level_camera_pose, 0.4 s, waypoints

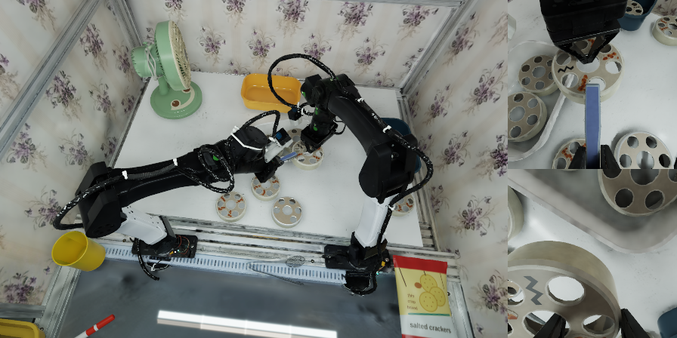R 197 741 500, 1 100 -2, 71 1 70, 40. L 74 695 415, 69 61 39, 49 0 -87, 10. Camera 894, 0 87 49, 100 0 0
R549685375501600498571501570040 L518674354569561539549500413010

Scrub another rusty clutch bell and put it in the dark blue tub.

R550685375501600499573500568000 L516675353568563538549500413000
